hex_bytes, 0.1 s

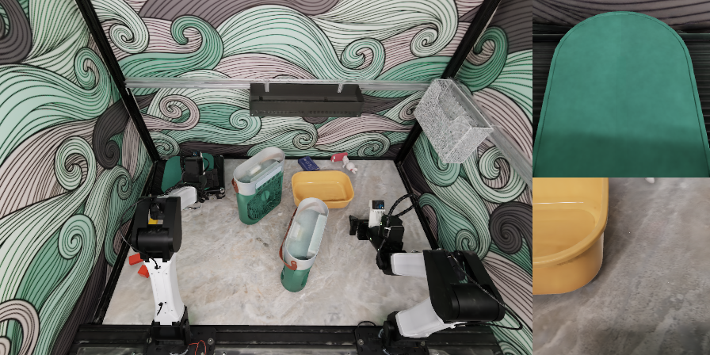R 366 817 500, -2 45 89, 100 1 2, 93. L -255 804 694, -9 59 80, 99 1 11, 88. Camera 884, 1 76 65, 100 -1 0

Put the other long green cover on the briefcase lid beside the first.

8008008008008008000008037F58018008008001D3
